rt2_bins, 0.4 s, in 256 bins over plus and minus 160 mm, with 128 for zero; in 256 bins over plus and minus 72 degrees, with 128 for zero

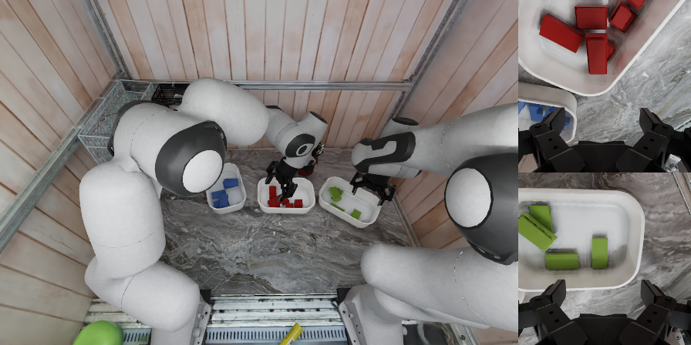R 342 -358 150, -15 1 -99, -60 -80 8, 85. L 375 -6 152, -21 38 -90, -87 -48 0, 85. Camera -125 58 879, 63 -1 -77, -1 -100 0

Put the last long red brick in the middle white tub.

1 128 128 128 128 128 128 0 128 128 128 128 128 128 1
